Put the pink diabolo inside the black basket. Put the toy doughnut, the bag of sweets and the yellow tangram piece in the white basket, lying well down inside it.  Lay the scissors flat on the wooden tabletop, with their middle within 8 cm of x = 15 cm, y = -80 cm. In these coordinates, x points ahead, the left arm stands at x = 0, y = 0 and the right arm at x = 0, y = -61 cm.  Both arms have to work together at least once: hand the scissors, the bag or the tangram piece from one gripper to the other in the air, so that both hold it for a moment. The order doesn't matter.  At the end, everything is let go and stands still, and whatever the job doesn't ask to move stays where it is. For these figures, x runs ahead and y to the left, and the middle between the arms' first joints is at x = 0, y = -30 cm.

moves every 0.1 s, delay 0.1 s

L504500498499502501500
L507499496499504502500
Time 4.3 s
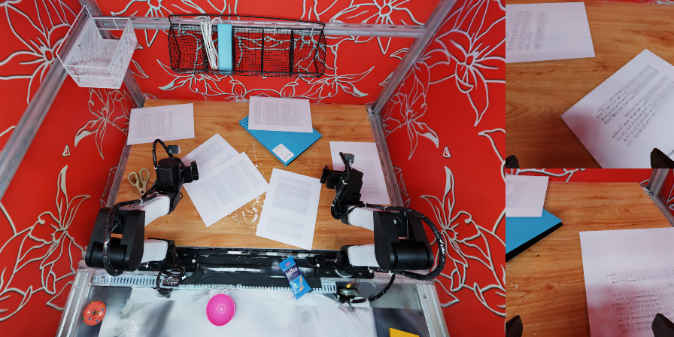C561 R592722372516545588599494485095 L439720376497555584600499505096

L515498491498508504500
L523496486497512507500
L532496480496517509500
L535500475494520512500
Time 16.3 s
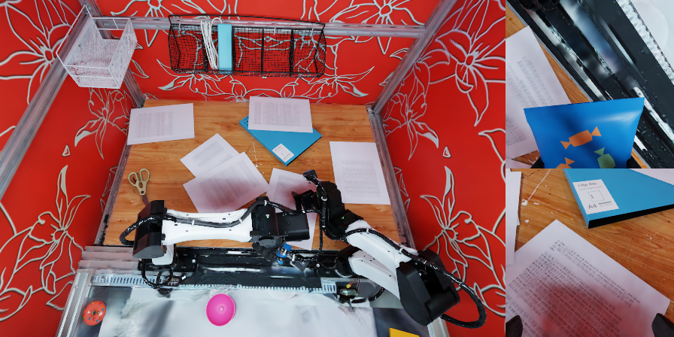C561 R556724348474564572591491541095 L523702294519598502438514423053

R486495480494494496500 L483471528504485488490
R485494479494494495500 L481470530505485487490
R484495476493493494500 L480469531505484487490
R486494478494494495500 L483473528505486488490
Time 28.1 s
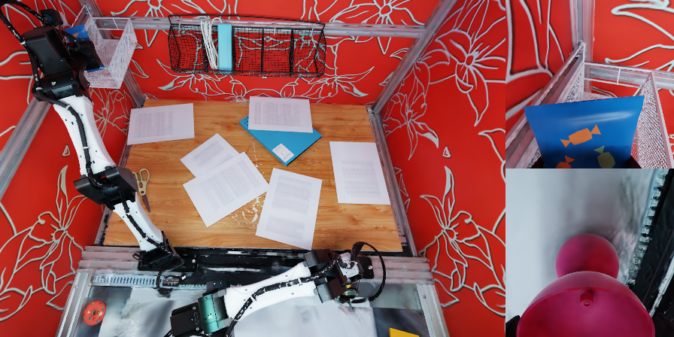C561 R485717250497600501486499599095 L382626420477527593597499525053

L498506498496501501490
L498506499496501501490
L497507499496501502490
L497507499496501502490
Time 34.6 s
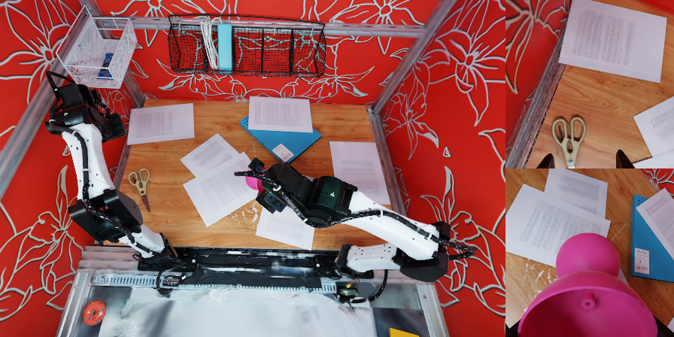C561 R519670332467574559563471572082 L395676378487587548594495534046

R504471536513509513490 L500535480485496495500
R506468539514510514490 L500540477483496494500
R507466540515511514490 L501542476482496494500
R506468535514509513490 L501535478484496495500
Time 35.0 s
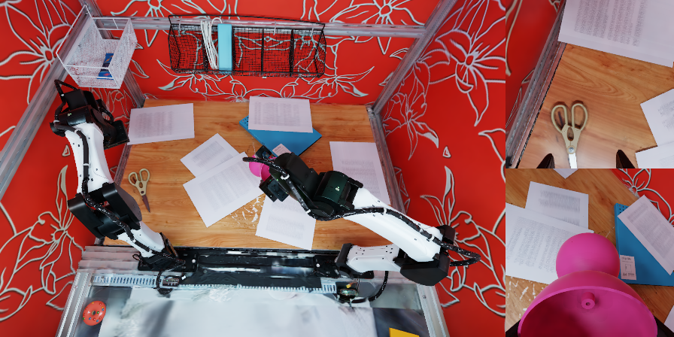C561 R522667342469568566571471564082 L395685375491592538593495536046

R508466538515510514490 L502539476482496494500
R509464541516511515490 L502540474481496493500
R508466536514510513490 L502534475483496494500
R508463538515510514490 L503538473481496494500
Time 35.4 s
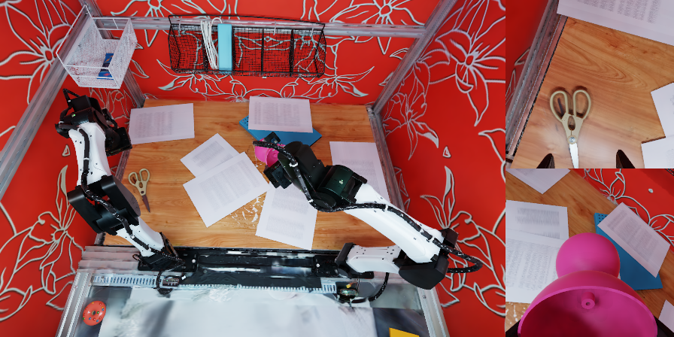C561 R527663351472561574579471554082 L395694372495596526592495538046

R509462540516510514490 L504540471481496493500
R508465535515509513490 L504533473483497494500
R508465538516509514490 L504537471481497494500
R508465540516510514490 L504538470480497494500
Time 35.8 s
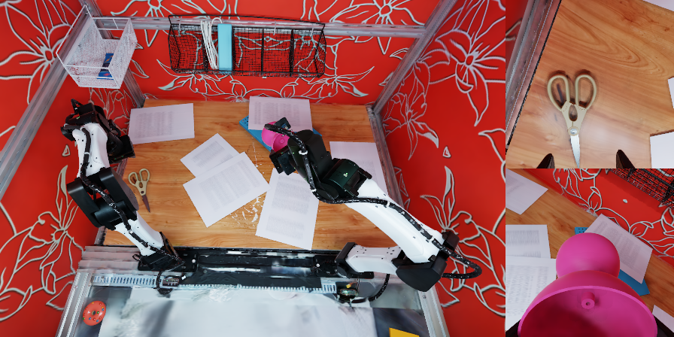C561 R530659359474553581585472546082 L395703368499599515591495540046

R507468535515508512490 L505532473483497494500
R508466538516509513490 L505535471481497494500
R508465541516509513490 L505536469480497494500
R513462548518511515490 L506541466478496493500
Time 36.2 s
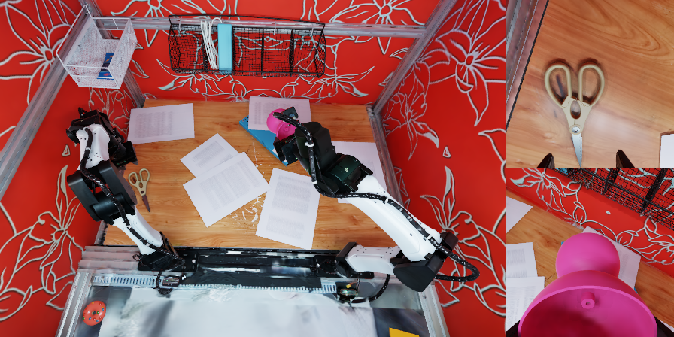C561 R534655368479545587590475535082 L394712366502600504591496542046

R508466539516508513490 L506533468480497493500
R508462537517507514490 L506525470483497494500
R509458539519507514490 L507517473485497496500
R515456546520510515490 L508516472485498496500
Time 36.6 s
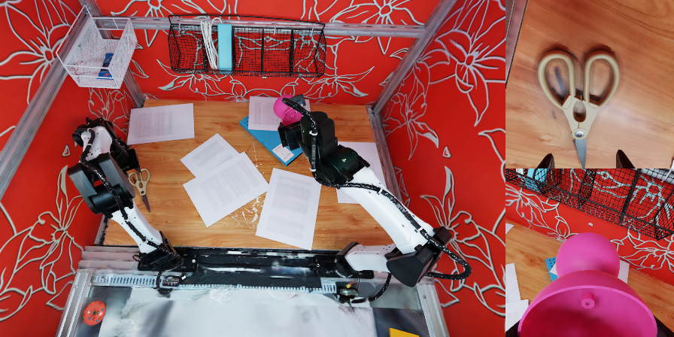C561 R539652379484538591594478526082 L394720363506600494590497543046

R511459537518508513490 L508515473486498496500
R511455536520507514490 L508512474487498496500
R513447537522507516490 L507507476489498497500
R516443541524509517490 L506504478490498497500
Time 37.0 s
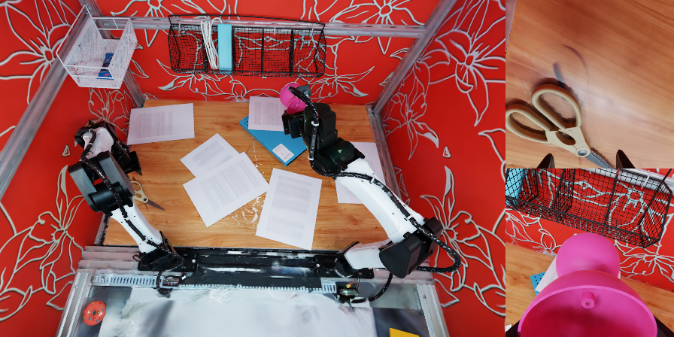C561 R543652389490531594597481517082 L394723361508599490590497544046

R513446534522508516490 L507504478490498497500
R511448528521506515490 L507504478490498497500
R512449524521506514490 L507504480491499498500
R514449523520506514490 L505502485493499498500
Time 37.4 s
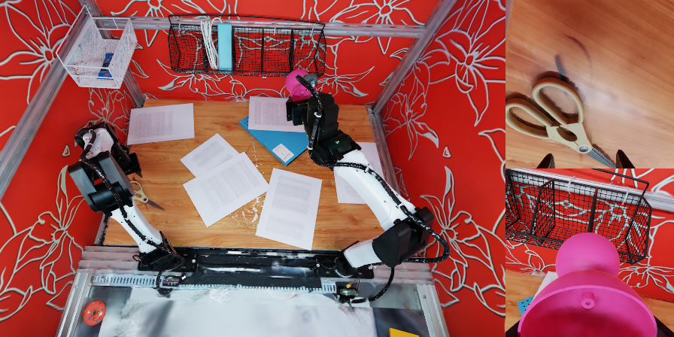C561 R546649398494523597599486509082 L395724358509599486589499545046

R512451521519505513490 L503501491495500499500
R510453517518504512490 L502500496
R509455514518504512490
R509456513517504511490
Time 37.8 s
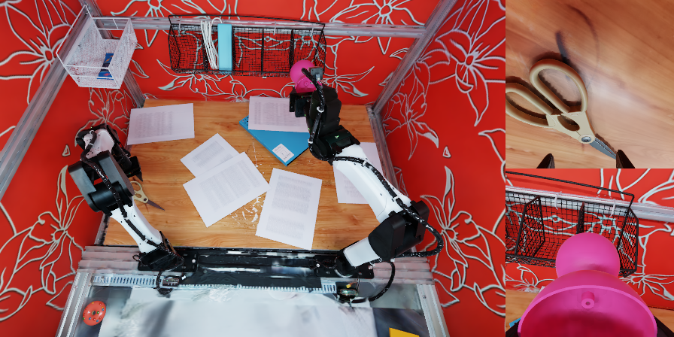C561 R549646403497518598599489505082 L396724355510598481589500545046

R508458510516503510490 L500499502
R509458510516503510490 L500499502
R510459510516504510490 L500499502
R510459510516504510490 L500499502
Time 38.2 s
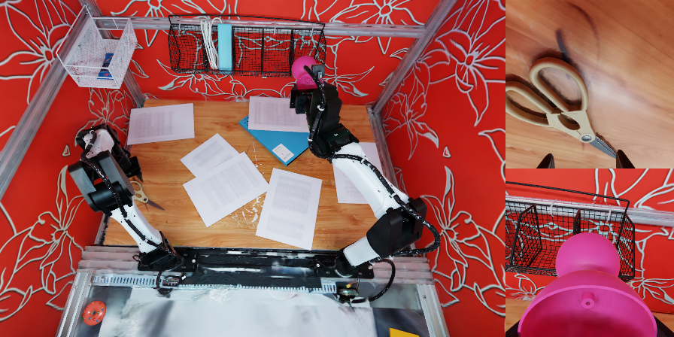C561 R550645406499515599600492503082 L396724355510598481589500545046

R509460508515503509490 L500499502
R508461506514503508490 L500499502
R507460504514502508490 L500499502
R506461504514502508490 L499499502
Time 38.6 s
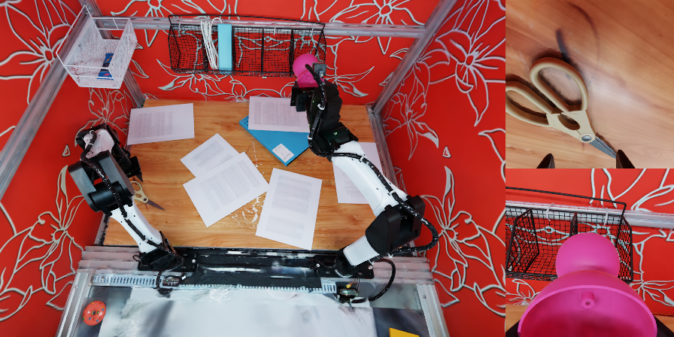C561 R550644407499513599600493502082 L396724355510598481589500545046

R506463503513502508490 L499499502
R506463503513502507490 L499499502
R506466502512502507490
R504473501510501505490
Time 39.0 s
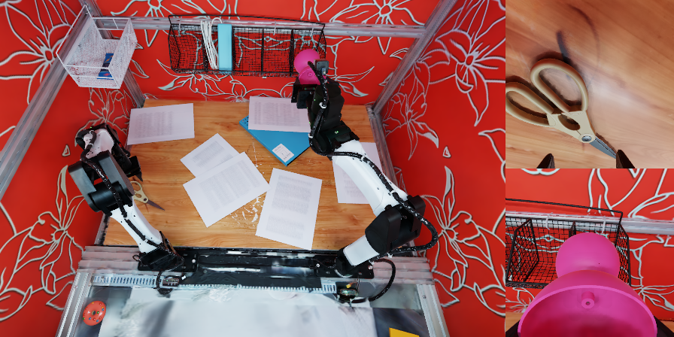C561 R551639408500508600600496500082 L396724355509598481589500545046

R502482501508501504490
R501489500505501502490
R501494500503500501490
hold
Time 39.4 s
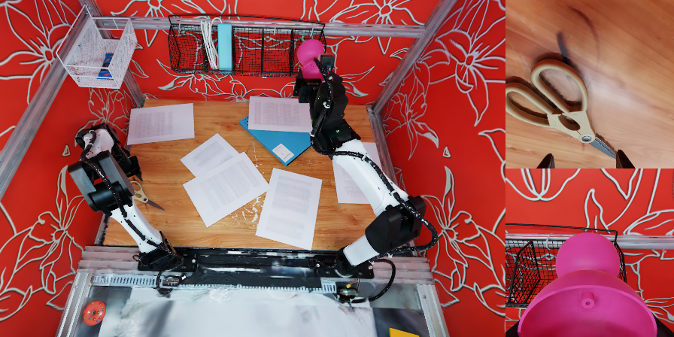C561 R552635408500501600600499500082 L396724356509598481589500545046

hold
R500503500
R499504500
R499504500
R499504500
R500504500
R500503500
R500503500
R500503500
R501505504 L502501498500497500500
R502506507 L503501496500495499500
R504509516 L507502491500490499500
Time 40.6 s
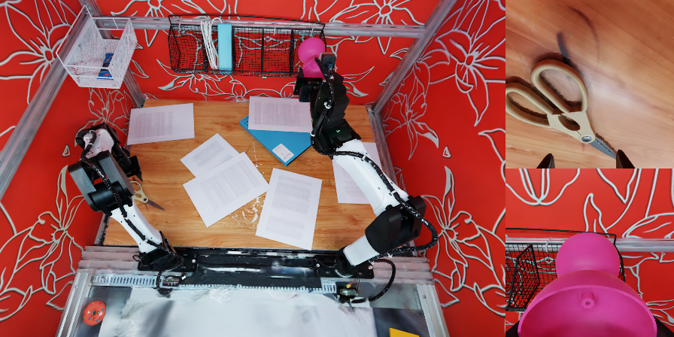C561 R552634409501501600600499499082 L396724356509598481589500546046

R504511524 L512503485499485498500
R503510532 L516503479499479498500
R502504536 L516498479501474499500
R499496538503498502490 L515496480503471500500
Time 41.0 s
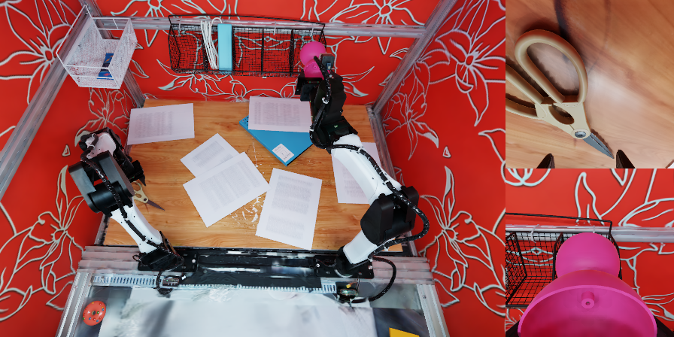C561 R556643418503506600600497497082 L400727349516596477581501558046

R497491539504498502490 L515496481503470501500
R496490540505498502490 L515500482502470500500
R495493540504497502490 L515503484501471500500
R496500540502497501490 L512514488502476500500
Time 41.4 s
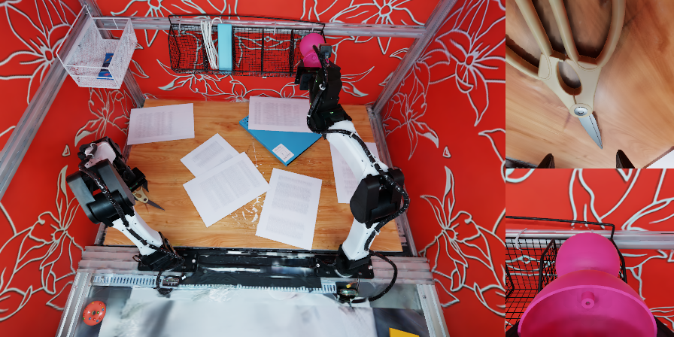C561 R556643432504503600600498497082 L405727342521596481563502577046

R496504539502497501490 L509521492502480500500
R496505530 L506521496503485501500
R496510520 L501520501504490501500
R495513513 L499520503504493502500
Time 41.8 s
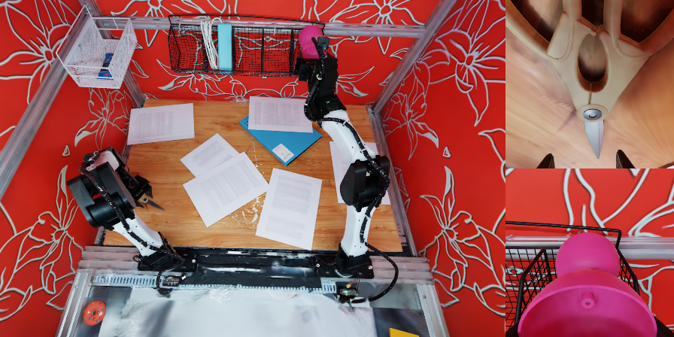C561 R557647443503502600600498497082 L408733339524595483552503586046

R496512508 L499516503504495501500
R496510506 L500514501502496500500
R497509504 L500510500501497500500
R497508503 L501508499
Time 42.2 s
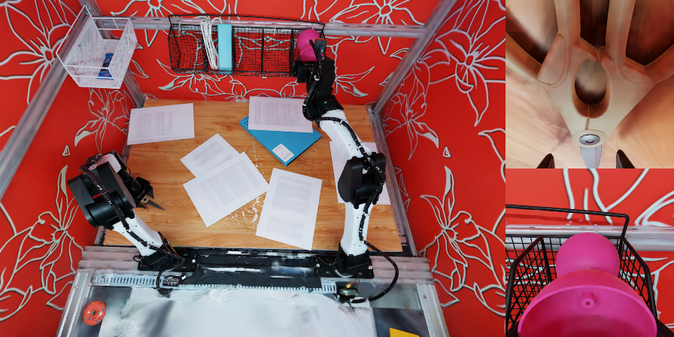C561 R556650445502502600600498498082 L407736340523596486550501586046

R497511503 L502506498
R497511504 L502505497
R498513504 L503504497
R498514504 L503504497
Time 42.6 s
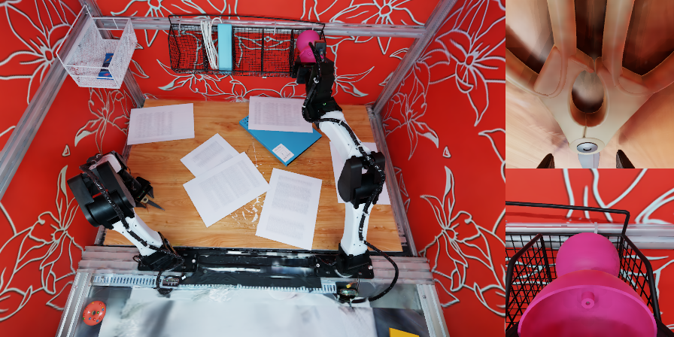C561 R556652445502502600600498498082 L407737340522596486550501587046

R498514504 L502504497
R497513504 L501502499
R497510503
R497508502
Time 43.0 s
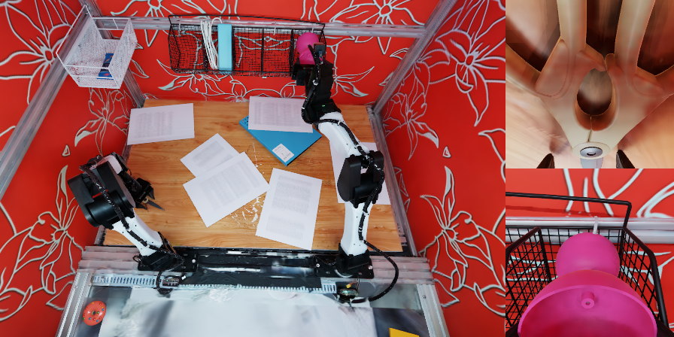C561 R556654446502501600600499498082 L407738340523596486548501588046

R498508502
R498508502
R498508502
R498508502
